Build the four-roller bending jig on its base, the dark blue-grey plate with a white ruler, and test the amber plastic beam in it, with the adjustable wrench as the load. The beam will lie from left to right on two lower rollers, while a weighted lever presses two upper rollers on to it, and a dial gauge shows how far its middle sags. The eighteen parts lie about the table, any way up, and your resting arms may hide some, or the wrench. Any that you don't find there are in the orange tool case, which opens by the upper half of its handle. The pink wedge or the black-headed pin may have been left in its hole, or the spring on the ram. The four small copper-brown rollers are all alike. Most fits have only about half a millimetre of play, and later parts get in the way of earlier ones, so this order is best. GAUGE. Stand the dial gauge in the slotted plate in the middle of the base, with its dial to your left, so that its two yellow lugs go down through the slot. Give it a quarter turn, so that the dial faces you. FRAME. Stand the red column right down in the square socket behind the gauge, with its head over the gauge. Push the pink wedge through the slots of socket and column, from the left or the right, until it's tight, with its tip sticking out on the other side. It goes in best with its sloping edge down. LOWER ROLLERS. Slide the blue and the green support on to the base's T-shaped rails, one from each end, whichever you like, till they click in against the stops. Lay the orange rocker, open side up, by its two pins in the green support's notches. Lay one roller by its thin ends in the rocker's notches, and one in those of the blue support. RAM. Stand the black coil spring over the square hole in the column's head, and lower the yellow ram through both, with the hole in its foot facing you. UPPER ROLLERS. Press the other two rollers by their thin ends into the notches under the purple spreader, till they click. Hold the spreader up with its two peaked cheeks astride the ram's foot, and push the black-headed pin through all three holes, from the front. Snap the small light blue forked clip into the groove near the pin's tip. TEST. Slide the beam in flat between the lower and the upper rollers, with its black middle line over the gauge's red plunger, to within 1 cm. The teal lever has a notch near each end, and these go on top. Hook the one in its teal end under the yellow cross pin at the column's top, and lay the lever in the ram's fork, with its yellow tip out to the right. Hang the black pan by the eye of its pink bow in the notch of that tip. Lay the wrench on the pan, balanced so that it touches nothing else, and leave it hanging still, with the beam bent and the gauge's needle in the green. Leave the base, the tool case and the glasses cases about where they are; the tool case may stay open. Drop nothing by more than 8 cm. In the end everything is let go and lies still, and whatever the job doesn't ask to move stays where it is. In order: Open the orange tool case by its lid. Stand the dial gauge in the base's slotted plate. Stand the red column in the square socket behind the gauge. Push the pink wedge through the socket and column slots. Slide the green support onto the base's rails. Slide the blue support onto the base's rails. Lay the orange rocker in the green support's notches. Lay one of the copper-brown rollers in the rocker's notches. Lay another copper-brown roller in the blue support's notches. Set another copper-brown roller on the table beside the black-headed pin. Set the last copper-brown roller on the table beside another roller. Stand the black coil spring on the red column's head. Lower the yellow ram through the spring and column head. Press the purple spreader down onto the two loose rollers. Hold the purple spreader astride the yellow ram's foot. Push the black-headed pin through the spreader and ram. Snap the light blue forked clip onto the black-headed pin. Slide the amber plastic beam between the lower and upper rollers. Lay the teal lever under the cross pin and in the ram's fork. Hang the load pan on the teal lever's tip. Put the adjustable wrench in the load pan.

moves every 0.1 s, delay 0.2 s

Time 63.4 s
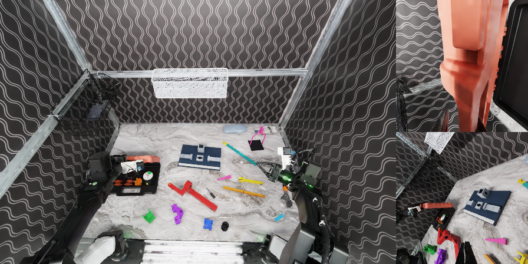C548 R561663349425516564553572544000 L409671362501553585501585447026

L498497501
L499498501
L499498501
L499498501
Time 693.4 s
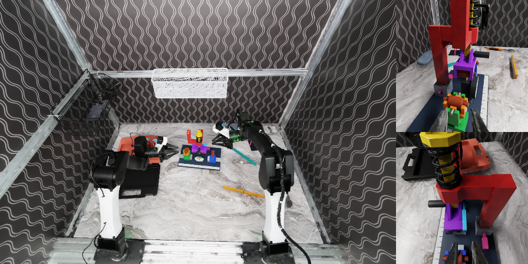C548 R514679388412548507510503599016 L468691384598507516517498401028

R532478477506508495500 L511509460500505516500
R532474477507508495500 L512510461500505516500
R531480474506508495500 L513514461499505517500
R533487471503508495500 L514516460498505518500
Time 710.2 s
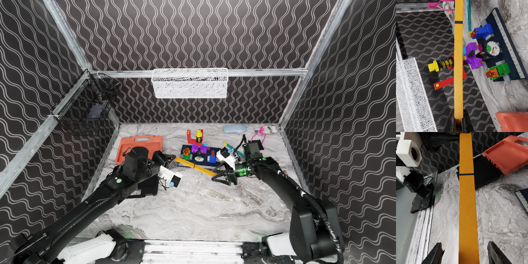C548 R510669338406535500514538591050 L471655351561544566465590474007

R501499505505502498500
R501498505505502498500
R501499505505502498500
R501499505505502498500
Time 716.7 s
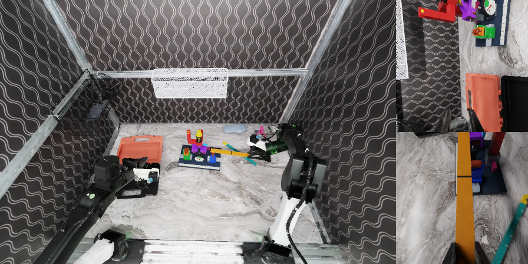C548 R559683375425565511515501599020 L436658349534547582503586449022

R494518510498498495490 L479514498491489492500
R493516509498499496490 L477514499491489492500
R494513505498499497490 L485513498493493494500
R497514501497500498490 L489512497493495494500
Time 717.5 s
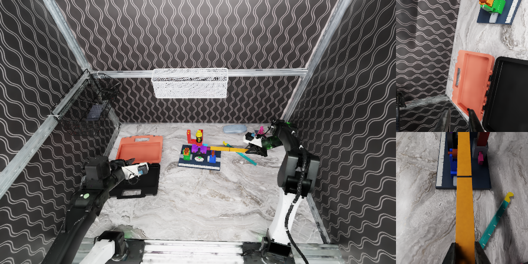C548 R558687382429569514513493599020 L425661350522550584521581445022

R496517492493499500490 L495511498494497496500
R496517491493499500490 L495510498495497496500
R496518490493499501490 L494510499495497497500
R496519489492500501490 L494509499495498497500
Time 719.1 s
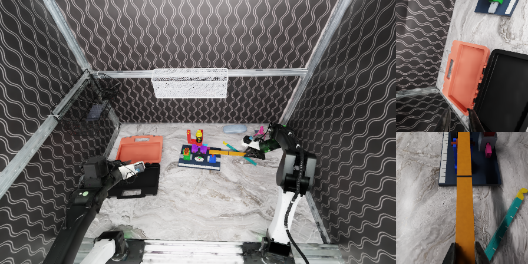C548 R556693379429570508512501599020 L421665350519555581528576442022

hold
hold
R500499502
R500499502
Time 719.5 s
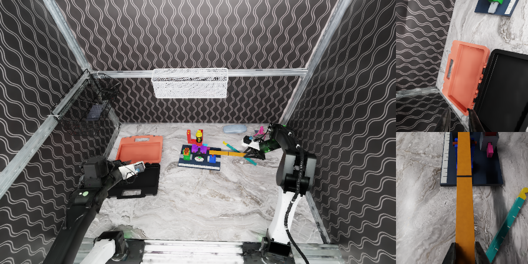C548 R556693379429570508512501599020 L421665350519555581528576442022

R500499502
R500499502
R500499502
hold
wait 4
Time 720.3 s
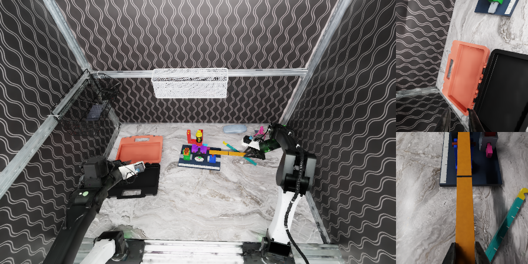C548 R556693379429570508512501599020 L421664350519555581528576442022

R498500501503500500490
R495500503504501501490
R495500503504501501490
R493499502504501501490
R492497502504501502490
R492496501504501502490
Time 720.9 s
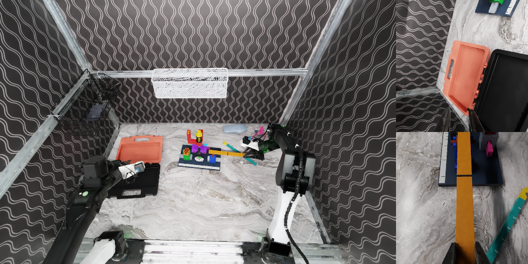C548 R555695380429570509513501599020 L421664350519555581528576442022

R491493502504500502490
R490491502505500502490
R490490502505500502490
R489490501504500501490
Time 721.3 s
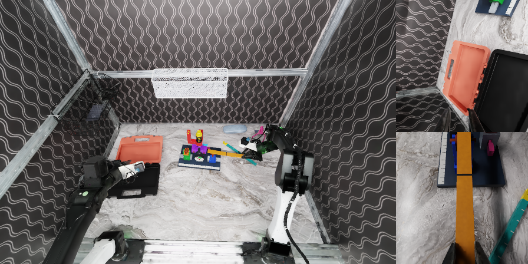C548 R553697380429570509513501599020 L421664350519555581528576442022

R490489502504501501490
R490488501505501501490
R490488501505501501490
R490488502505500501490
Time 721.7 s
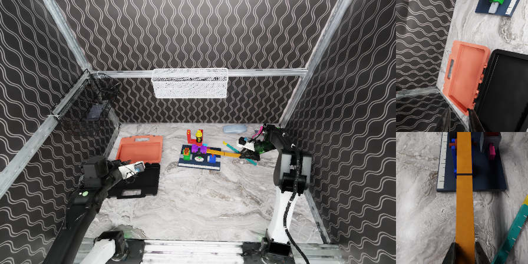C548 R550697380428569508513502599020 L421664350519555581528576442022

R491488502505500501490
R490489502505500501490
R490489502505500502490
R490489502505500502490
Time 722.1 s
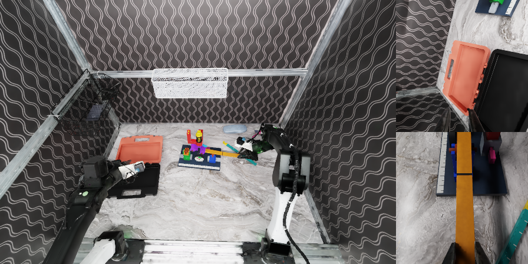C548 R548697381428569509513501599020 L421664350519555581528576442022

R489489502504500502490
R488490501504501502490
R488490501504501502490
R487490501504500502490
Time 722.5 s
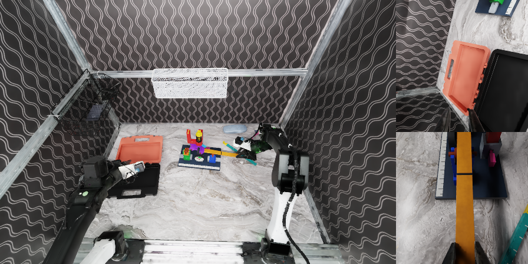C548 R546697381428569509513501599020 L421664350519555581528576442022

R487490502504500502490
R488491502504500501490
R488492502504500501490
R488493501504500500490
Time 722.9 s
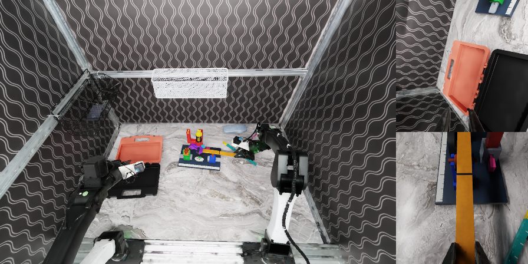C548 R543696382427568509513501599020 L421664350519555581528576442022

R489494501503501500490
R490494501503501500490
R489494501503501500490
R488494501504500500490
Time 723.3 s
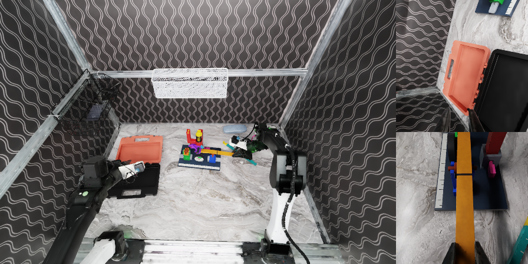C548 R541696382427568510513501599020 L421664350519555581528576442022

R500500500500500500490
R500500500
hold
R501502500
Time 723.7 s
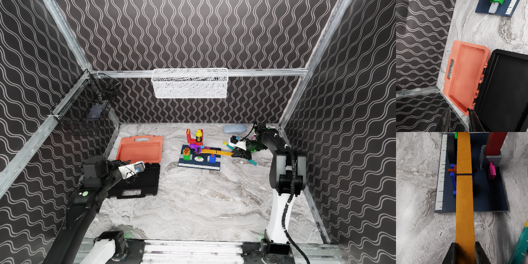C548 R540695382427568510514501599020 L421664350519555581528576442022

R501502500
R501502500
R504503499502500499490
R506502499504499498490
R509502499504499498490
R510501497503499497490
R511500496502499497490
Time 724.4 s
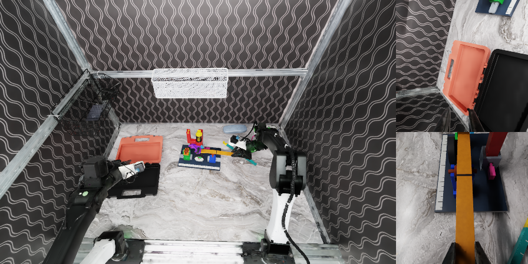C548 R540695382427568510513500599020 L421664350519555581528576442022

R512500496502500496490
R514500495501500496490
R514500495501500496490
R514499495501500496490
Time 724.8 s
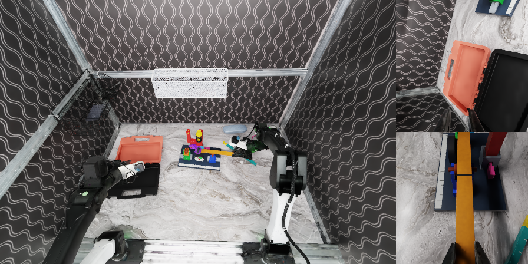C548 R542695382427568510513499599020 L421664350519555581528576442022

R514498496501499495490
R514498496501499495490
R514497496501499495490
R513497497501499496490
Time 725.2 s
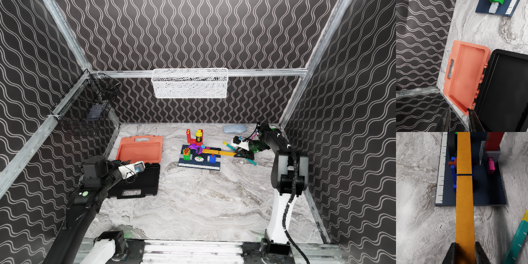C548 R544696381428569510513499599020 L421664350519555581528576442022

R513496497502499496490
R512496498502499496490
R512496498502499497490
R512495498502499497490
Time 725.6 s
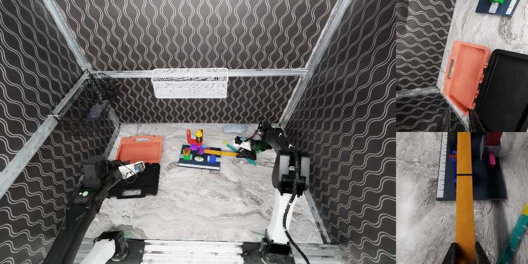C548 R547696381429570510513499599020 L421664350519555581528576442022

R513495499502499497490
R513495499502500497490
R513495499501500497490
R513496499501500497490
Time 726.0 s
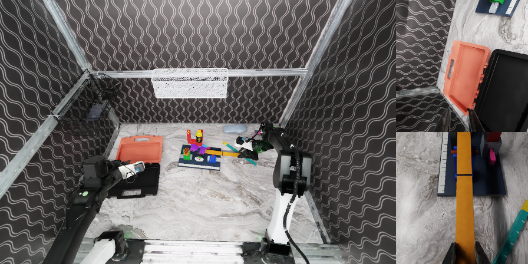C548 R549695380430571510513499599020 L421664350519555581528576442022

R513495499502499497490
R513496499502499497490
R513497498
R512497499
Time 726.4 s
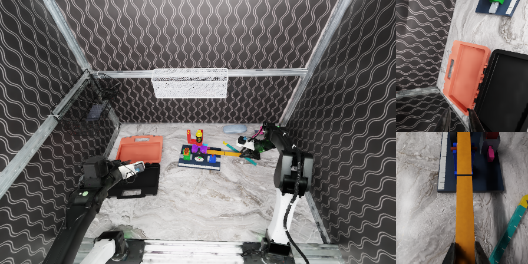C548 R552694380431572510513499599020 L421664350519555581528576442022

R511497499
R509498500
R507498500
R505499500
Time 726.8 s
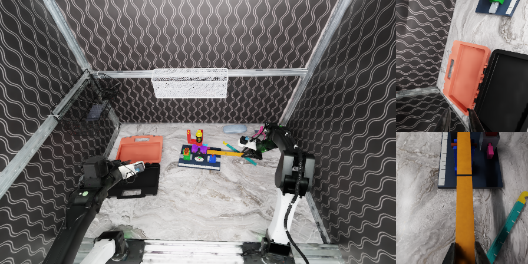C548 R553694380432572510512498599020 L421664350519555581528576442022

R505499500
R505499500
R505499500
R504499500
R503499500
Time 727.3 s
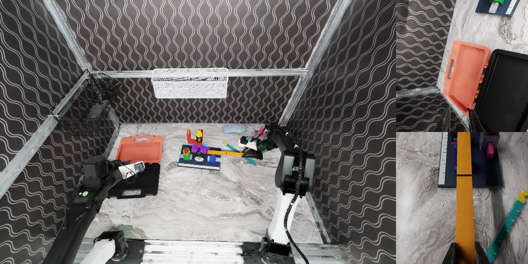C548 R554694380432573510512498599020 L421664350519555581528576442022

hold
hold
hold
hold
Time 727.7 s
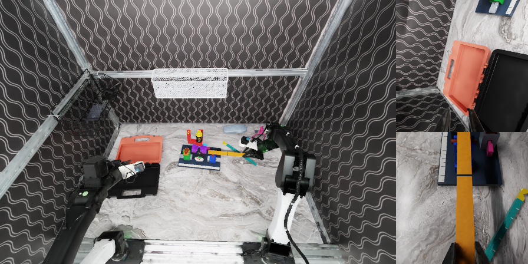C548 R555694380433573510512498599020 L421664350519555581528576442022

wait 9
R498497500499501498490
R496496500499501497490
R494495500499501496490
R493494500499501496490
R491493500500501497490
R490491501501500497490
R490491501
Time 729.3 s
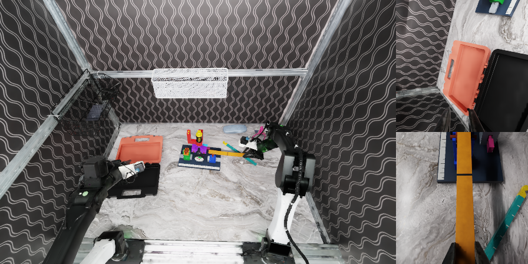C548 R555694380435575509513499599020 L421664350519555581528576442022

R490491502502500498490
R490490502503500499490
R490490503503500499490
R489491503504500499490
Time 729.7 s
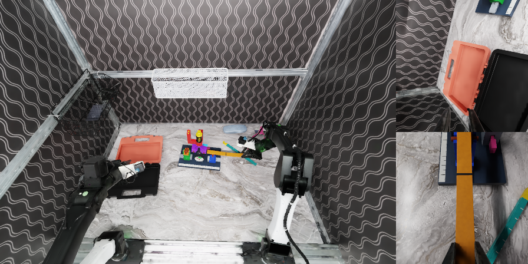C548 R553695379435576508513501599020 L421664350519555581528576442022

R489492503504500499490
R489492503503500499490
R490494502
R491495502
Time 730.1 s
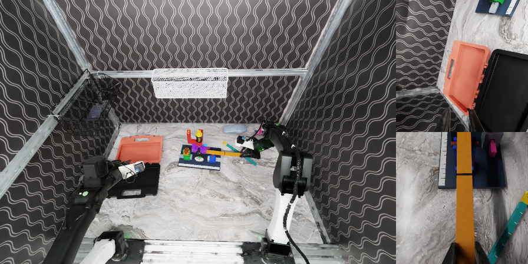C548 R550694380436576508512500599020 L421664350519555581528576442022

R491495501
R492495501
R494495501
R494495501
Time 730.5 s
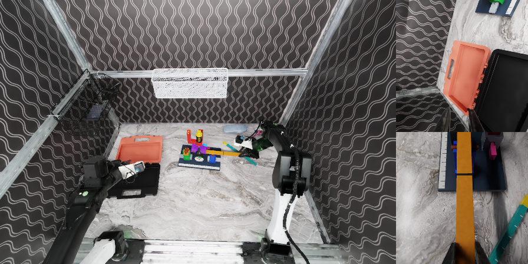C548 R549694380436576508512500599020 L421664350519555581528576442022

R495495501
R495495501
R495496501
R497498500
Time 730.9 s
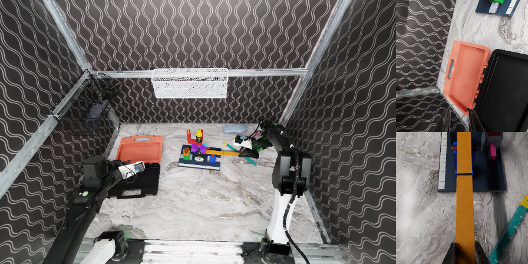C548 R549693380436576509513499599020 L421664350519555581528576442022

hold
hold
hold
hold
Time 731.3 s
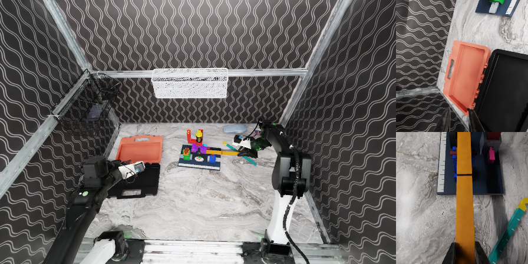C548 R548693380436576510513498599020 L421664350519555581528576442022

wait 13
R499501500500500502490
R497502501501500503490
R495503501501500504490
R494502502502500505490
R493500504502500504490
R493499504502500504490
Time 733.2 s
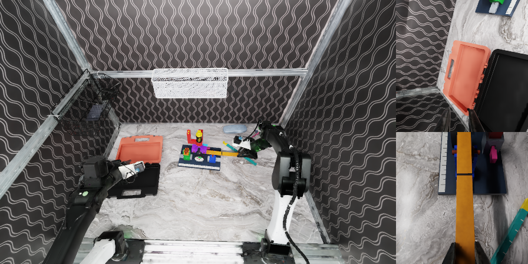C548 R547694380435575509513499599020 L421664350519555581528576442022

R492499505502500504490
R492500505502500503490
R491499505501500503490
R489499505
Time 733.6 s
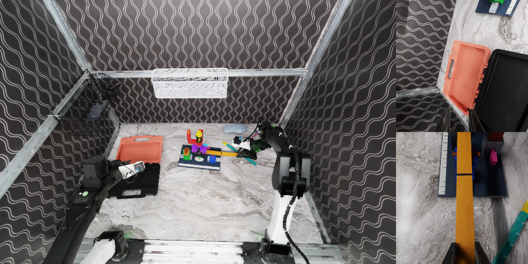C548 R546694380434574510513498599020 L421664350519555581528576442022

R488499505
R487499505
R487499505
R487499505
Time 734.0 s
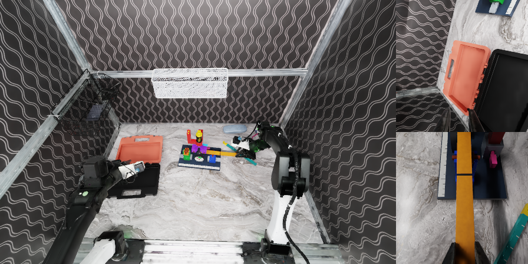C548 R545694380433574510512498599020 L421664350519555581528576442022

R486499505
R486499505
R488499504
R488500504
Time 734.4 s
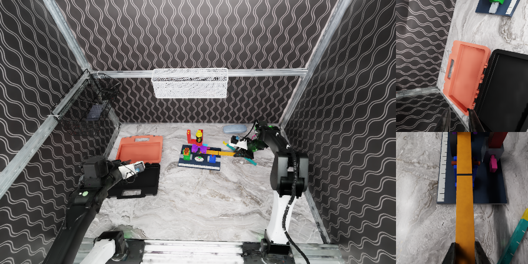C548 R542694381433574510512498599020 L421664350519555581528576442022

R487500504
R488499504
R487499504
R487499504
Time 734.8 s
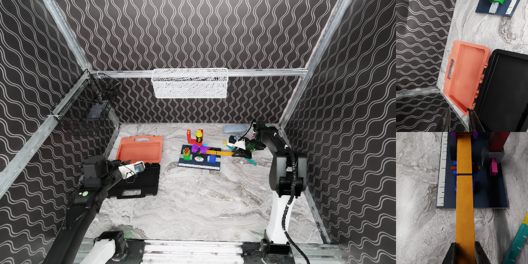C548 R540694381433574510512498599020 L421664350519555581528576442022

R489500503
R488500503
R488500503
R489500503
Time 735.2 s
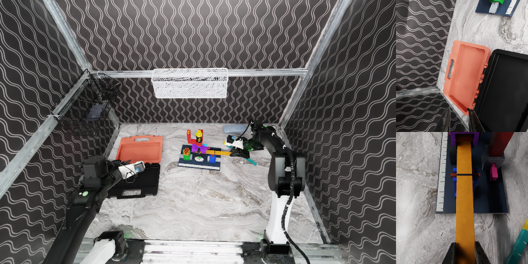C548 R537694382433573510513498599020 L421664350519555581528576442022

R488500504
R488500503
R489500503
R488501503
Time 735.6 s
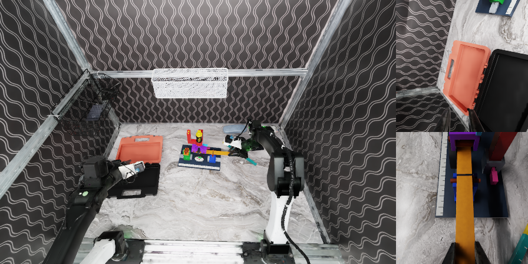C548 R535694382432573510513498599020 L421664350519555581528576442022

R488501503
R490501503
R489501504
R489501504
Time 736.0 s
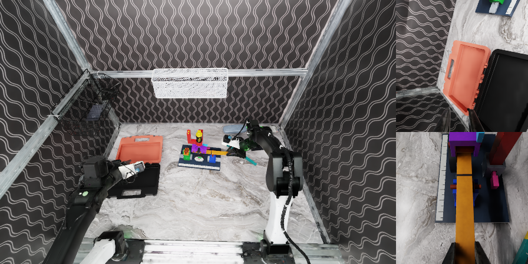C548 R532694382432573510512498599020 L421664350519555581528576442022

R489501504
R489501504
R488501504
R490501504
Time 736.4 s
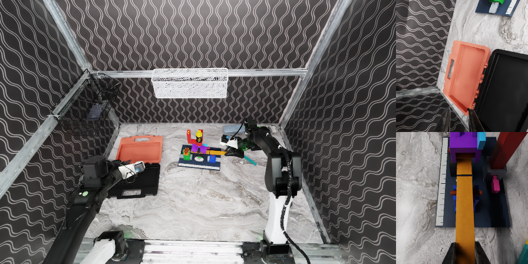C548 R530694382432573509512499599020 L421664350519555581528576442022

R489501505501501501490
R489501505
R490501505
R489501505
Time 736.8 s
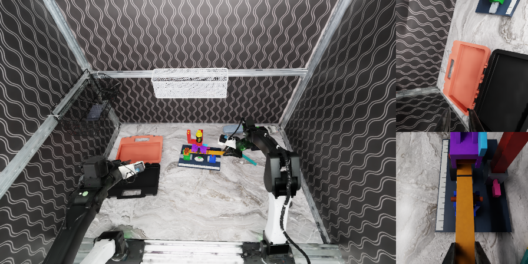C548 R528694382432573510513499599020 L421664350519555581528576442022

R489501505
R488500505
R487501505
R486500505
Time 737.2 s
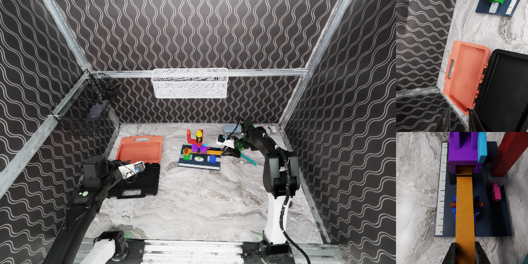C548 R526694383432573510513499599020 L421664350519555581528576442022

R486500506
R488500506
R489501506
R489501507502501500490
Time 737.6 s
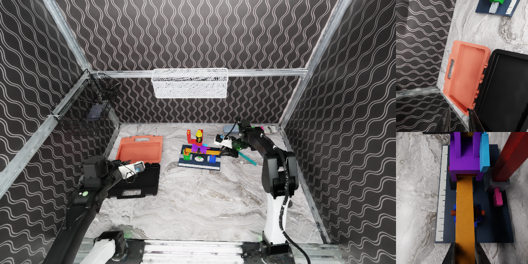C548 R523694383432573509513499599020 L421664350519555581528576442022

R490501507
R488501507
R488501506
R490501506
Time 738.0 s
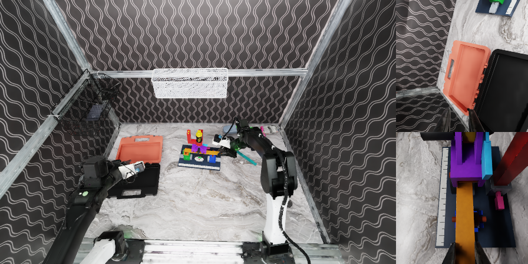C548 R521694383432573509513499599020 L421664350519555581528576442022

R489501506502500499490
R489501506
R490501506
R493500507
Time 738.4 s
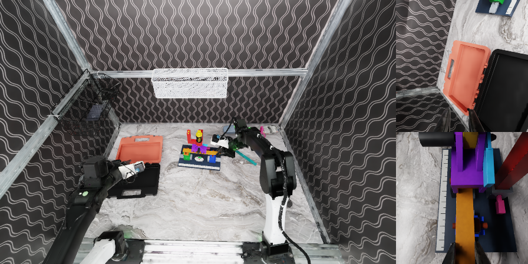C548 R519694383433573509513499599020 L421664350519555581528576442022

R495500508
R496500508
R496500508
R496500508
R496500507
R497501506
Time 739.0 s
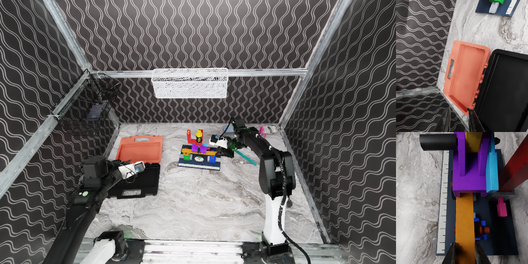C548 R518693383433574510513498599020 L421664350519555581528576442022

R498503504
R499504502
R499504501
R499504500
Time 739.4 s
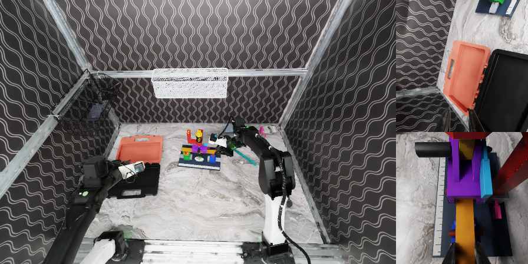C548 R518693384433574511513497599020 L421664350519555581528576442022

R500502499
hold
hold
hold
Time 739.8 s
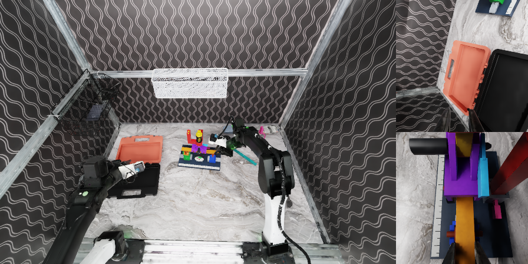C548 R517694385433574511513497599020 L421664350519555581528576442022

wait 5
R500500499499500501532
R500500499499500501532
R500500499499500501526
hold
hold
hold
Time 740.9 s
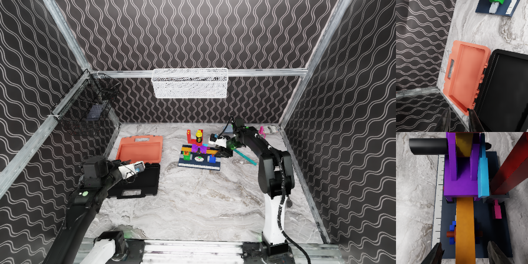C548 R517694385433574511513497599050 L421664350519555581528576442022

R502498498
R504496497499499500500
R507490496
R510485495498499499500
R516480497499501498500
